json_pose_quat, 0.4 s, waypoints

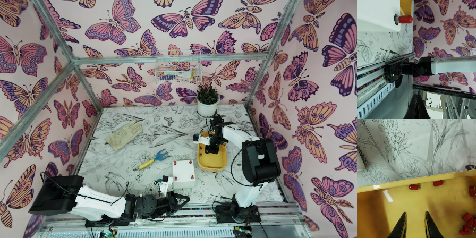R 314 -199 69, 7 29 -95, 96 -28 -2, 25. L 37 -65 152, 25 -94 -23, 5 -22 97, 0. Camera -134 -38 874, 65 0 -76, -2 -100 -2
{"right": {"position": [0.314, -0.199, 0.069], "rotation": [0.098, -0.792, -0.591, -0.118], "gripper": 0.025}, "left": {"position": [0.037, -0.065, 0.152], "rotation": [0.616, 0.777, 0.097, 0.082], "gripper": 0.000}}

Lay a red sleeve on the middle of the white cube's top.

{"right": {"position": [0.315, -0.179, 0.024], "rotation": [0.089, -0.801, -0.581, -0.115], "gripper": 0.026}, "left": {"rotation": [0.616, 0.777, 0.097, 0.083]}}
